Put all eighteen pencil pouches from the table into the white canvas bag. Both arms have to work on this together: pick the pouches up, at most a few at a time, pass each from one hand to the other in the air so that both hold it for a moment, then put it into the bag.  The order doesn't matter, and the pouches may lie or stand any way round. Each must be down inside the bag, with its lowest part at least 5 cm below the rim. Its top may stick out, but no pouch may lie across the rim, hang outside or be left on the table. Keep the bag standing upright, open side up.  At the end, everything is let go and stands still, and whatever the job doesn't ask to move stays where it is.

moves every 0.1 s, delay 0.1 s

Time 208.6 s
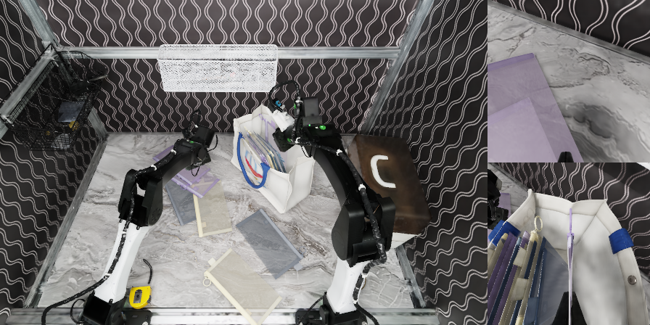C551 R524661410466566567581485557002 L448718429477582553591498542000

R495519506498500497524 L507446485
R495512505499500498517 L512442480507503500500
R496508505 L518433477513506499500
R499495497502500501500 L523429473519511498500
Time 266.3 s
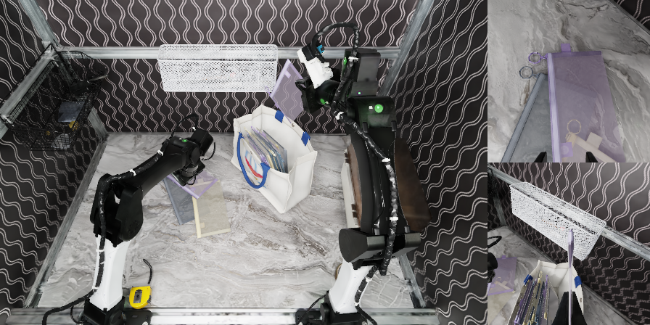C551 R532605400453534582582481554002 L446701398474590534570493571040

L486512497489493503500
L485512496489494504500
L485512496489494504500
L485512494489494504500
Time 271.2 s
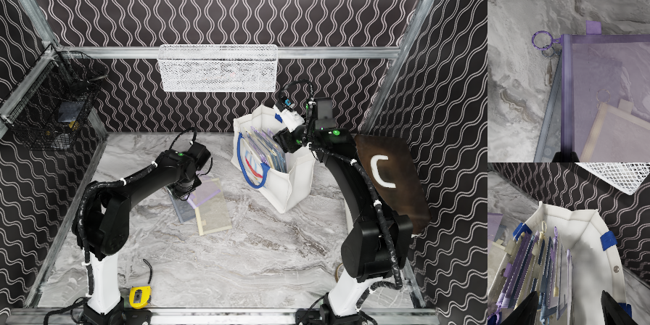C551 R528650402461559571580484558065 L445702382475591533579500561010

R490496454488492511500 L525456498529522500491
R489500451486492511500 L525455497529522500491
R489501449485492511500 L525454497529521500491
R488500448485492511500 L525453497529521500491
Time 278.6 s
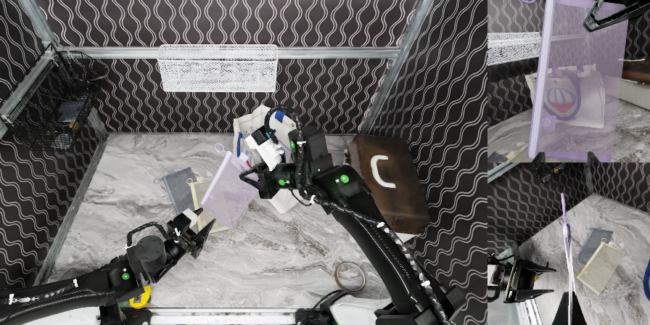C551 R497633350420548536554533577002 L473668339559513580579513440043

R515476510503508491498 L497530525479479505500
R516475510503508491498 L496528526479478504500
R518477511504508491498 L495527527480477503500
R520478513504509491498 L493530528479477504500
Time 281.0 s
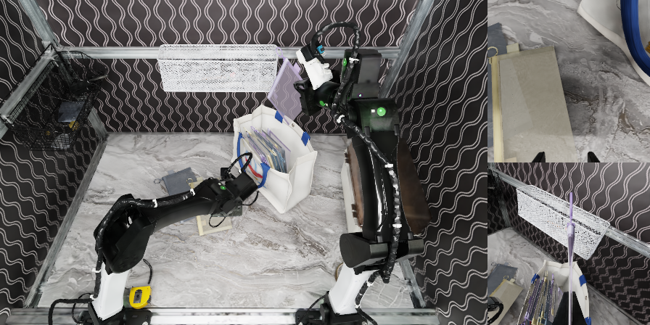C551 R531603396453534581582483555002 L483706369494588547600504505043

R505505509500499500498 L497502500
R503508509 L499502500
R503507509499500499498 L499502499
R503507508 L500502499
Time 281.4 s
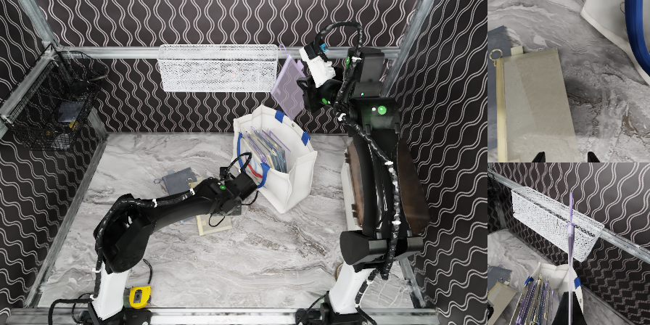C551 R532602399453532583582481554002 L482706369493587548600505506043

R503505505 L500503499
R503504503 L500503499
R502503501 L500503499
R501503500 L500502499
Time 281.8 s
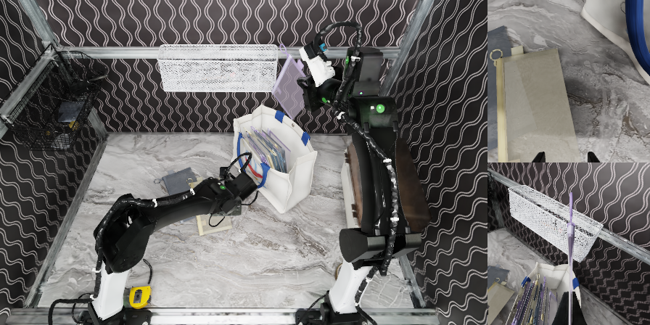C551 R533603401454532583582481553002 L482706369493587548600505506043

R501503500
R501503500
R501505500
R500506499
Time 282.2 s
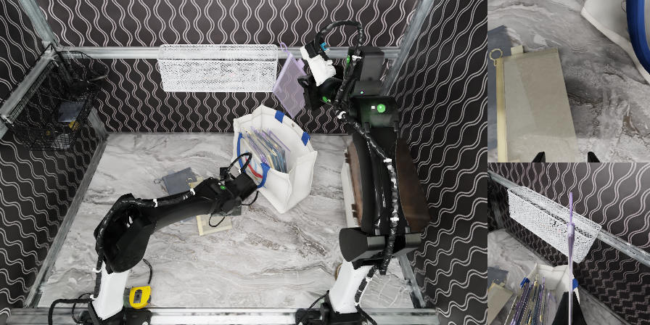C551 R533602401454531583583480553002 L482706369493587548600505506043

R499506499497499500498
R499505499
R499503499
hold
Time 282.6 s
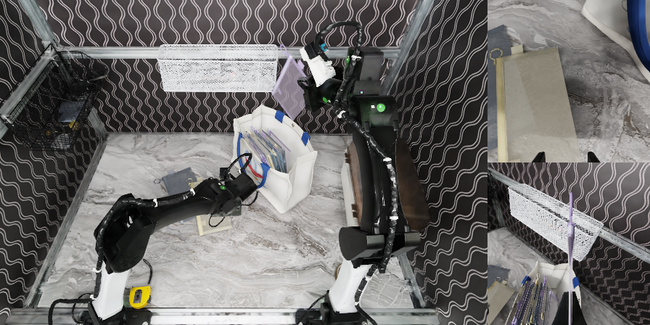C551 R533604401453533582582481554002 L482707369492587548600506505043

hold
hold
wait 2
R499511505498500500498 L499510510501500500500
R498525510495501499498 L498520520502499500500
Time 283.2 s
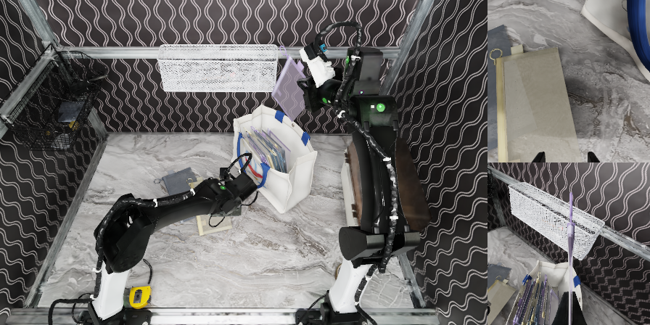C551 R533604401453534582582482554002 L482707369492587548600506505043

R497537514493501498498 L498529524
R497541515492501497498 L498531524
R497537515494502496498 L501523517
R495535516495502496498 L505515513503501497500
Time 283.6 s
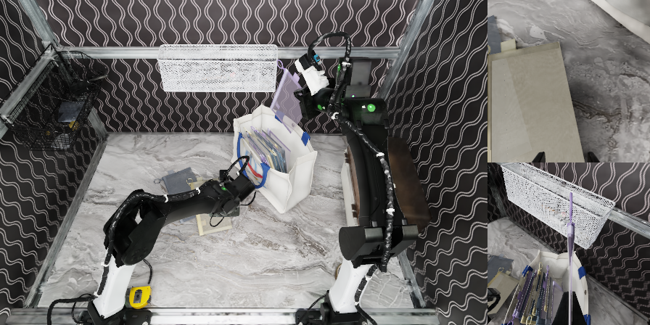C551 R533616404454542578582486556002 L479717374489588547599509506043

R493540517494502495498 L506510510503501497500
R493544518493502494498 L505513508503500497500
R493547518493502494498 L503517506
R493548517492502493498 L501522504
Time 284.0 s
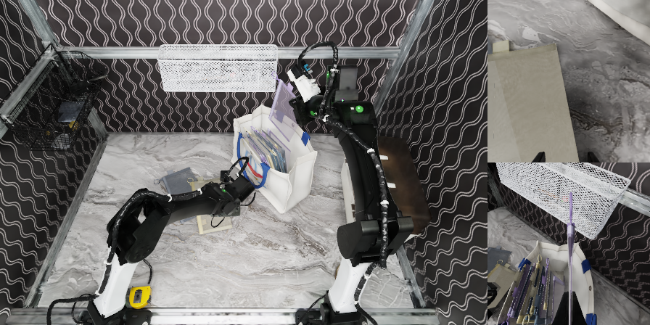C551 R531627407456549575582487557002 L481719376491586550600507506043

R493548515493502493498 L500522501
R493547515493502493498 L499522498497500500500
R494549513493502493498 L497522496495500500460
R494548513494502493498 L497522494494500501460
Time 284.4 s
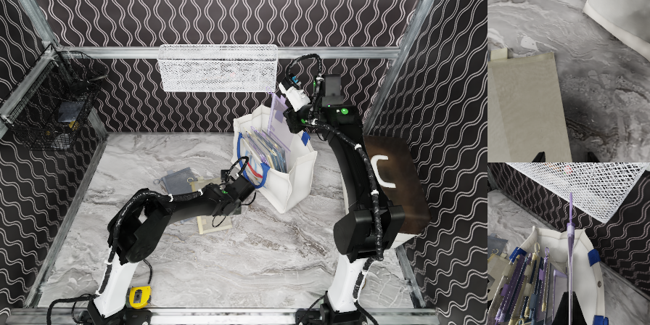C551 R529640411459558570581488557002 L481719379492584554600506506032

R495548511494502494498 L497521493494500500480
R495546510494502494498 L499521492493501500491
R496541510495502494498 L499506492493501500491
R496538510496501494498 L499492492493501500491
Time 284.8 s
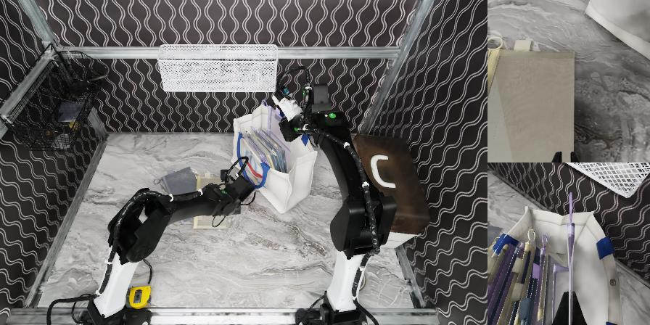C551 R527653413462565566581489558002 L481719379491583555600506507010

R497527507497501496524 L500478490494500499491
R497518505498501497524 L500465489494500499491
R498512503499501498517 L501454484496500499491
R498510502 L503445480
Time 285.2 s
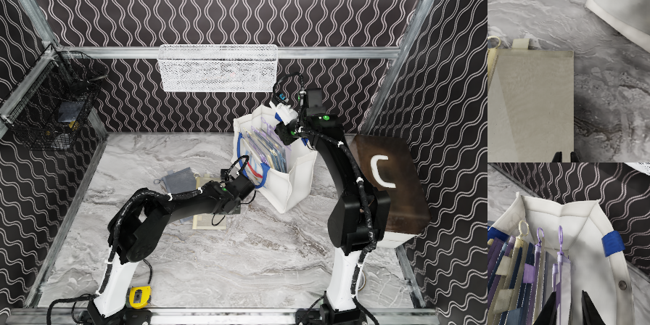C551 R527659414464568564581488558025 L480718377490586549599508506010

R501499492502500500500 L505441479506503496491
R505490483504499502500 L510439481513506493491
R507477472507498504500 L510443482520509491491
R508458467512497507500 L508448485525511491491
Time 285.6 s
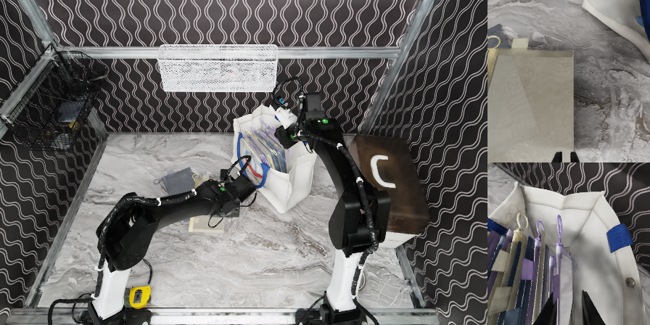C551 R527662412464569563581489558025 L480709369492587549600509501010

R504450463510495510540 L510450489528513491491
R500454462505493512540 L514448492531513489491
R494466460497491513526 L519444495532514487491
R490481455490490513506 L520441495533514486491
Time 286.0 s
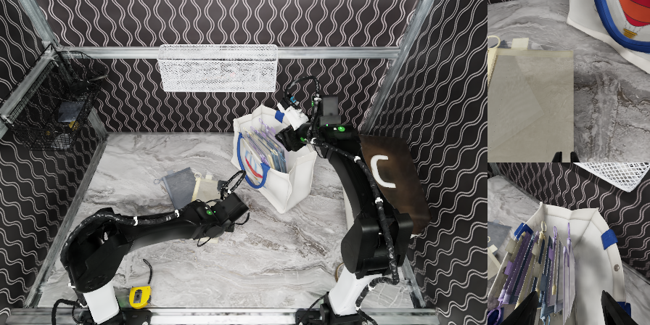C551 R529649402456560567579490560065 L479705359502578563599508487010

R488487450486489513500 L522439496533513486491
R488484447486490514500 L523438496533513485491
R488478445487490514500 L525438497533513485491
R488474444487490514500 L526437497533513485491
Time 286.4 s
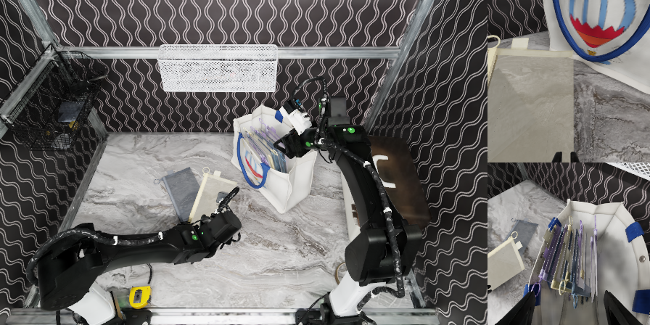C551 R527647391444562555573505568069 L482699353518561577596507471010

R487474444487490515500 L528435498532513484491
R487476444486490515500 L529433498532513483491
R488478443486490515500 L530431498532514482491
R488478445486490514500 L530431497531513482491
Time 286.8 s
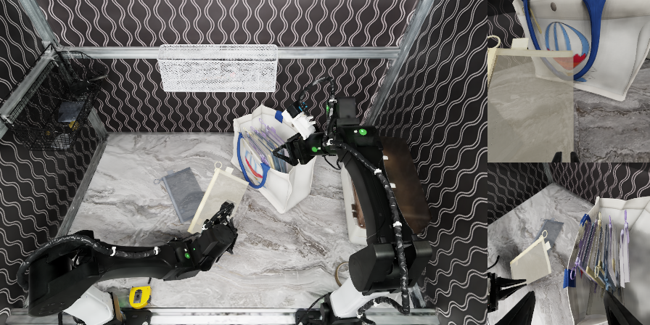C551 R524642378433560543565521572069 L488694351534542584590511457010

R491481457489492511500 L525437499525510483491
R491482460490493510500 L524443498522510484491
R492484463492493510500 L521451496519509486491
R493485464492493509500 L519456495518509488491
